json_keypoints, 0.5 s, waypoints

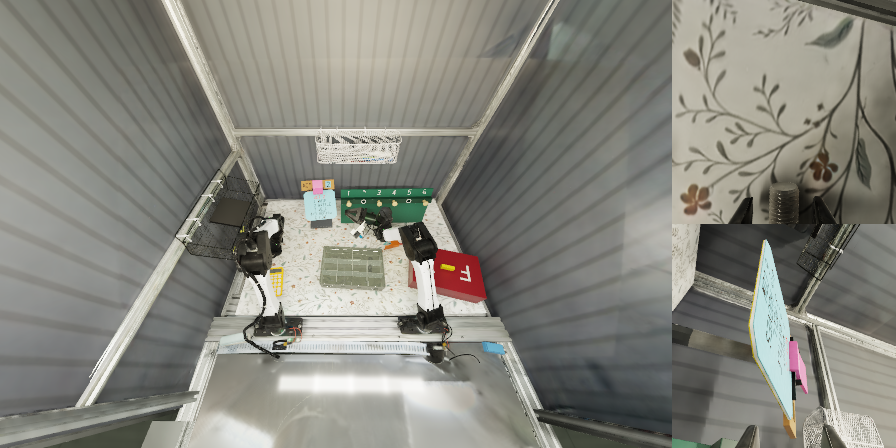R 478 -4 181, 26 96 13, -43 -1 90, 31. L 339 393 22, -11 36 -93, 97 24 -2, 31. Camera -147 49 897, 61 1 -79, -1 -100 -2
{"right": {"points": [447.8, -119.4, 164.7, 489.5, -4.2, 157.7, 467.5, -4.8, 204.0]}, "left": {"points": [352.0, 349.6, 133.1, 363.9, 399.3, 21.5, 314.2, 386.9, 22.5]}}

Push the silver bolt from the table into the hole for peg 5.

{"right": {"points": [447.8, -119.4, 164.7, 489.5, -4.2, 157.5, 467.4, -4.8, 204.1]}, "left": {"points": [351.0, 350.7, 127.0, 361.1, 400.8, 16.1, 316.3, 390.3, 16.8]}}
